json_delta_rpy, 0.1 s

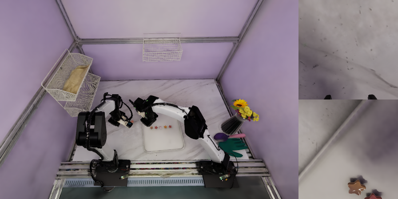R 254 95 61, 1 2 -100, 74 -68 -1, 19. L 261 304 50, -1 1 -100, -88 48 2, 31. Camera -154 78 861, 61 2 -79, 2 -100 -1

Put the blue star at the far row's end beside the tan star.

{"right": {"position": {"x": 0.6, "y": 3.1, "z": -0.7}, "rotation": {"roll": 0.1, "pitch": 0.0, "yaw": 1.1}, "grip": 0.17}, "left": {"grip": 0.33}}
